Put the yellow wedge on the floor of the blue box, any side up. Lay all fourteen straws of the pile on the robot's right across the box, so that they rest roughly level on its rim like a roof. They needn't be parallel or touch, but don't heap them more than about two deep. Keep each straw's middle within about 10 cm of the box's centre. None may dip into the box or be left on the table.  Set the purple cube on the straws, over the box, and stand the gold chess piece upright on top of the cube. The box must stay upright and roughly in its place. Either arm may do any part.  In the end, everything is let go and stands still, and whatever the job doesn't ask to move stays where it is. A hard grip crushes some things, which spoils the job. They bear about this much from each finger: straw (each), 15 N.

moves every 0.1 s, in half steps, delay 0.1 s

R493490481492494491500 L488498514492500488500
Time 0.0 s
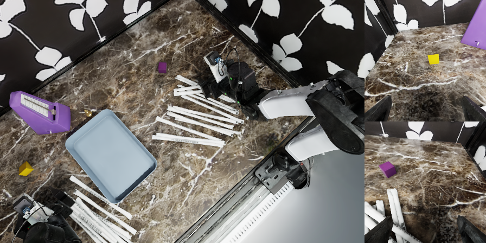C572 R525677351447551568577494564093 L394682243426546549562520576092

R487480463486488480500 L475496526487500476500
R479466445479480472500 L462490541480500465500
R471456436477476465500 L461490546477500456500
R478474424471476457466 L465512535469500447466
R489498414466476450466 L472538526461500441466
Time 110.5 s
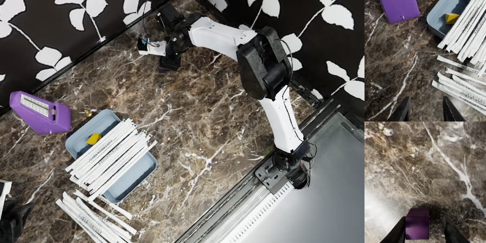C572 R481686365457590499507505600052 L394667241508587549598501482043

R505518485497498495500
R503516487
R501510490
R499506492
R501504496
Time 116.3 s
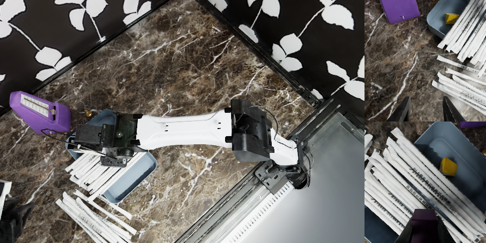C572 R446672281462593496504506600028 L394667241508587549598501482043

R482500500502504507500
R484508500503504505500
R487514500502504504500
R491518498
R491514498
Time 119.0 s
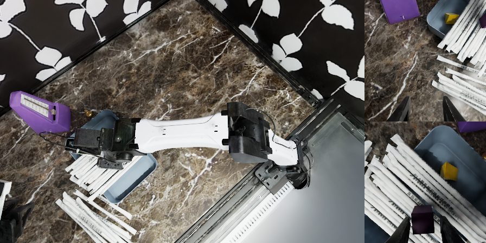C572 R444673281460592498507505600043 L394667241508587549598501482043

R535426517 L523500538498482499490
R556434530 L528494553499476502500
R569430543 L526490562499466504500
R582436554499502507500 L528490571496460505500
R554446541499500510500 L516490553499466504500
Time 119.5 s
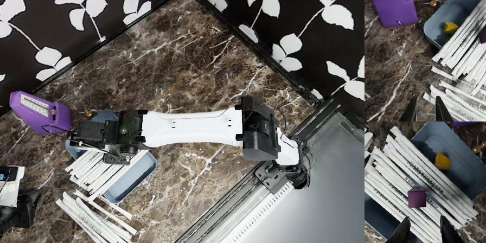C572 R452666284464593499506504600043 L402668250506588548600498491025

R547456535498498512500 L508490552499462504500
R550466534498498512500 L510494553499458504500
R571472540498496509500 L520492567498456506500
R549462532499498510500 L516490553500466506500
R544456538500498513500 L511490552500462506500
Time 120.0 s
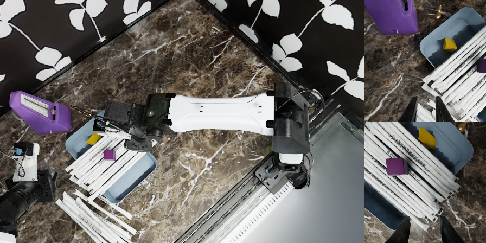C572 R466665292465594499508504600043 L411669262498589545600498508025

R548460536500496513500 L506490558500458506500
R571470540498496509500 L513490571500454506500
R552470528498496509500 L508490562503466505500
R549466532498496512500 L504494564500462506500
R552470531498496512500 L504496566500458506500
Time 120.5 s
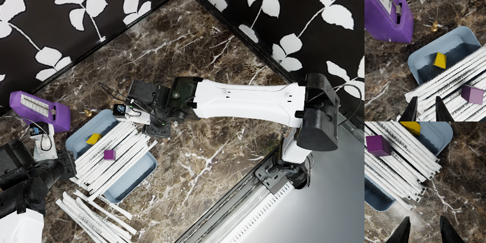C572 R476662300464593500509504600043 L419668272491590542597499523025

R571476534498496509500 L509496579499454507500
R571470540498496509500 L521504583499452504500
R564470536499496510500 L515510581497448503500
R555474525499494507500 L503512568495450503500
R547480516498494506500 L491520566496456505500
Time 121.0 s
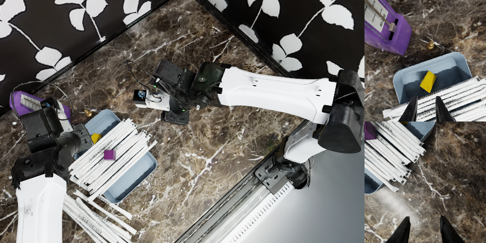C572 R489660309462592500509504600043 L426668289481591538590500544025

R541482511498494506500 L485528566496464505500
R540484508496494505500 L483532567496472505500
R531484500496494505500 L478536560496480505500
R520484496496494505500 L477534546496486505500
R512486489496496505500 L477530536498490506500
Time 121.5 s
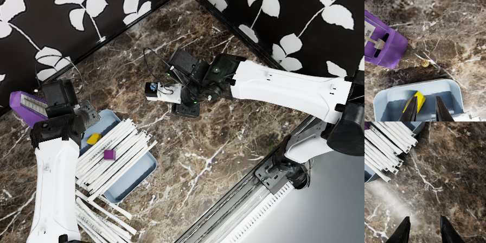C572 R494659313461592500508504600043 L426673302477591534582500557025

R512486489 L478524529498492506500
R512488489 L481520523498492506500
R512486489 L480516520498492506500
R509488492 L481516516498494506500
R505490497 L480518514498494506500
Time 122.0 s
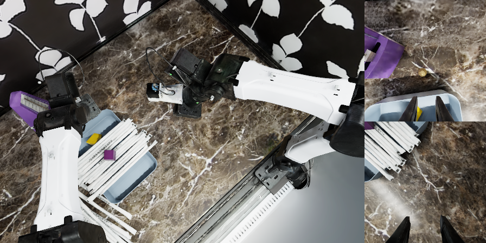C572 R495658312459591498506505600043 L424677309476591533581500559025

R504498498 L481520513498494506500
L481520516498494506500
L483520514498494506500
L484516510498494506500
L486512504498496506500
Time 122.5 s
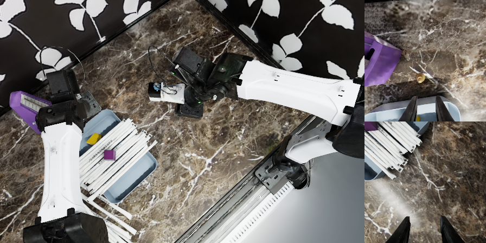C572 R496658312459591497506506600043 L423679311476591533581500559025

L487510502499496507500
L486508504499496507500
L488508505499496507500
L486508504499496507500
L489508504500496506500
L492504503
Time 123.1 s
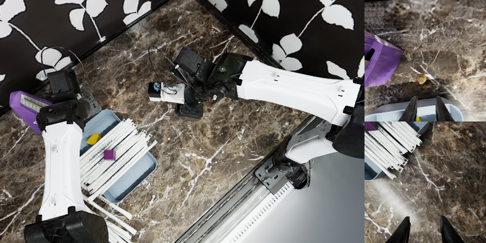C572 R496658312459591497506506600043 L423680311475592532581502559025

L495500506
L497500503
hold
hold
hold
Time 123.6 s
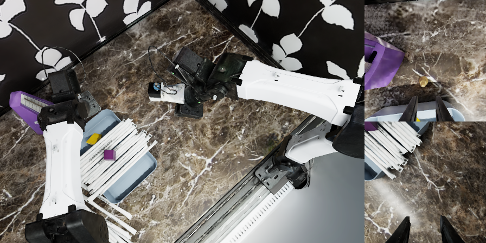C572 R496658312459591497506506600043 L422680312473591532580503560024

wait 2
L493514502
L486528507
L484542507
L482548506
L482544503
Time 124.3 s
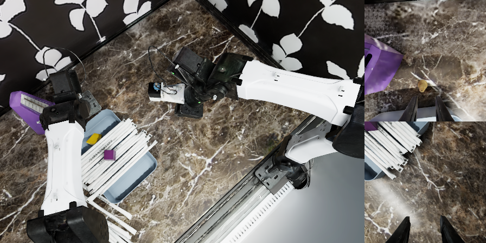C572 R496658312459591497506506600043 L421683313473591532580502561024

L486536501
L490530499
L494528498
L495530496
L495532496
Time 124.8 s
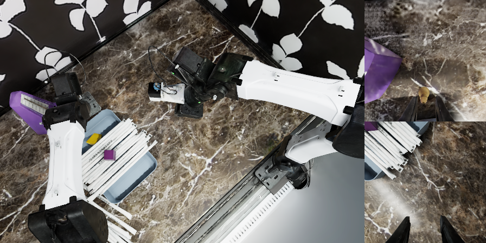C572 R496658312459591497506506600043 L419687315472590533579502561024

L495536496
L494532495496502499500
L495526493494502498500
L495520493
L495514493
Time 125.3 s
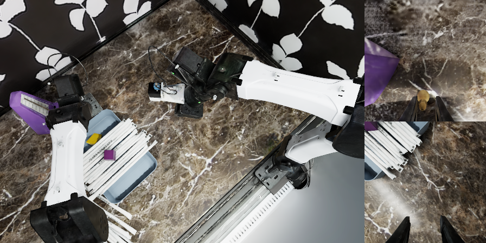C572 R496658312459591497506506600043 L419691315472590533579502561024

L495508493
L495502493
L497502495
L498502496
hold
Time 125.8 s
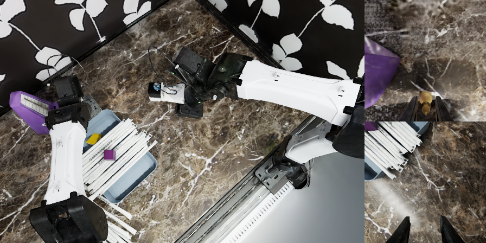C572 R496658312459591497506506600043 L418692314472591532579503561024

L504500498
hold
hold
hold
hold
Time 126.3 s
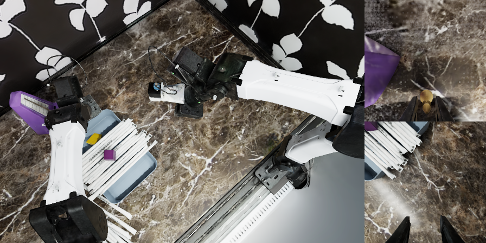C572 R496658312459591497506506600043 L418692314473591531579503561024

hold
L500498503502500501483
L500498503502500501483
L500498503502500501493
hold
hold
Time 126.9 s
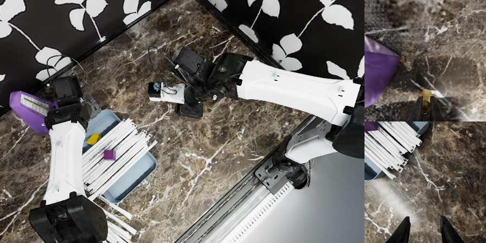C572 R496658312459591497506506600043 L418692314473591531579503561010

hold
L503476500
L503452497
L509410487
L517372477
L530352455
L540334437
L537366447
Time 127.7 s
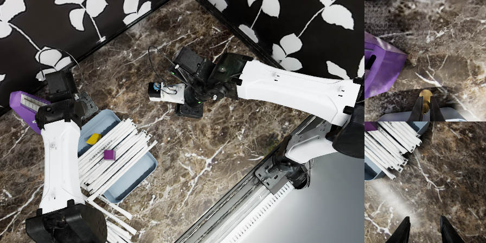C572 R496658312459591497506506600043 L419683312474592530580503560010

L542404438
L543448428
L547470417491496498500
L549464418
L552458418
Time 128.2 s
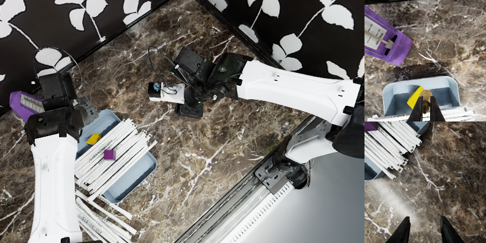C572 R496658312459591497506506600043 L427667300474592529580504559010

L550460417507496504500
L531464448510496503500
L529470454510494503500
L531478448510494503500
L540486429506494502500
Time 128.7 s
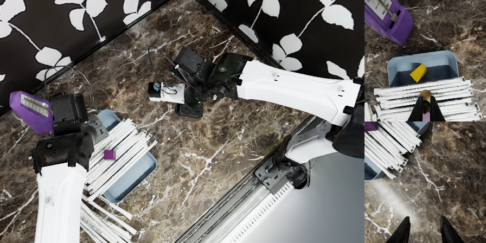C572 R496658312459591497506506600043 L436664286474592529581504559010

L533476446509496502500
L520484464510494503500
L511502475510494503500
L513518472506494502500
L512516476504496501500
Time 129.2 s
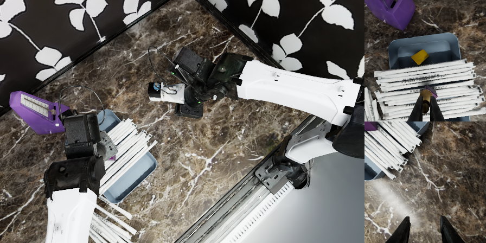C572 R496658312459591497506506600043 L441666277474592529580504559010

L509498487509496502500
L504492493510496503500
L502492494509496502500
L502496494507496504500
L501500493506496502500
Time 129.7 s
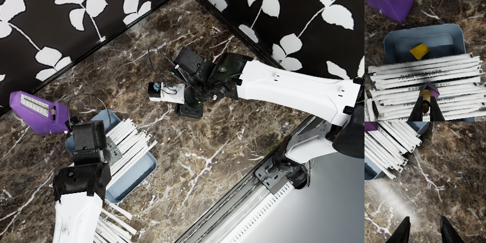C572 R496658312459591497506506600043 L443670275474592529580504559010

L501504493506496502500
L501502493506496502500
L500496494506496502500
L500490494506496502500
L501490493
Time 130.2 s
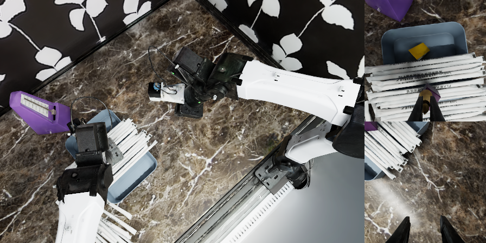C572 R496658312459591497506506600043 L443673275473592530580504560010

L502490491
L501490490
L502490491
L501490496
L500494497
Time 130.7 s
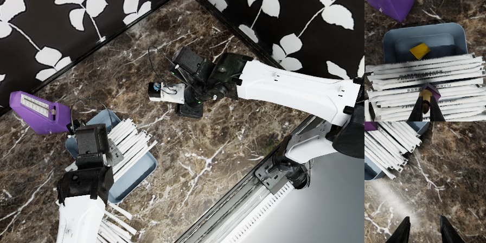C572 R496658312459591497506506600043 L443672275473591531579503561010

hold
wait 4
L506502500
L511502499
L514504499
L510502501
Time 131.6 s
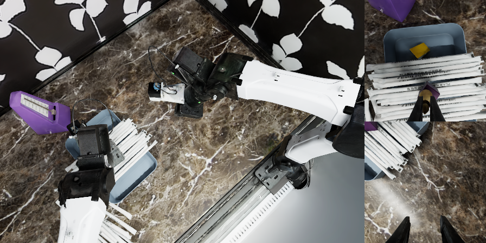C572 R496658312459591497506506600043 L444672274472591532579503561010

hold
hold
hold
L500498500500500500520
L500500500500500500520
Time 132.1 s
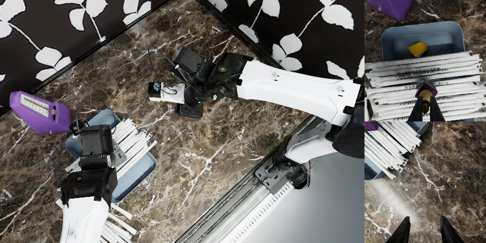C572 R496658312459591497506506600043 L445672274472591532579503561014

L500500500500500500513
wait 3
L504478495
L508458491
L512430486
L512408486
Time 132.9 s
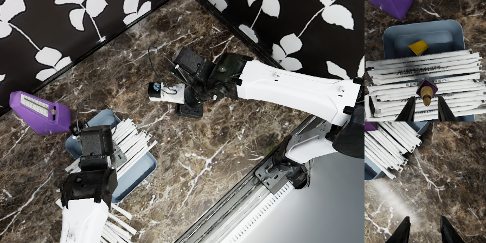C572 R496658312459591497506506600043 L445671273472591531579504561030

L510412485
L510432479
L506466481493500499500
L505490485491500498500
L502498491493500499500
